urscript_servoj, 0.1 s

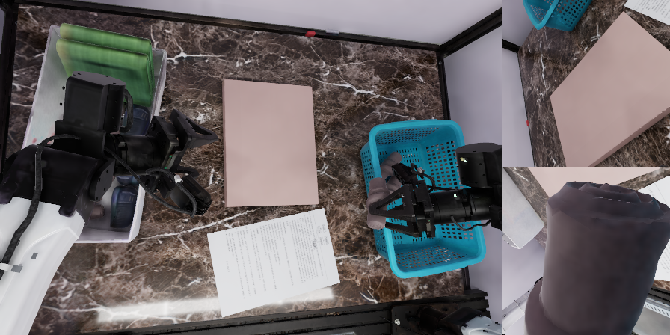R joints 23 93 75 -57 -50 56, 271 -165 185, -11 77 -62, -53 -58 -62, 36. L joints -13 102 84 -41 52 108, 378 176 203, 11 -84 -53, -64 34 -69, 79. Camera 289 202 702, 13 -22 -97, -2 -98 22
servoj([0.3991, 1.6307, 1.3066, -0.9875, -0.8668, 0.9703]) # right
rq_move(159) # right
servoj([-0.2313, 1.7736, 1.4694, -0.7168, 0.9156, 1.8929]) # left
rq_move(45) # left

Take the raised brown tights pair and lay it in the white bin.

servoj([0.4607, 1.6642, 1.2795, -0.7051, -1.0368, 1.0725]) # right
rq_move(255) # right
servoj([-0.2772, 1.7426, 1.3879, -0.4951, 1.0264, 1.8649]) # left
rq_move(43) # left
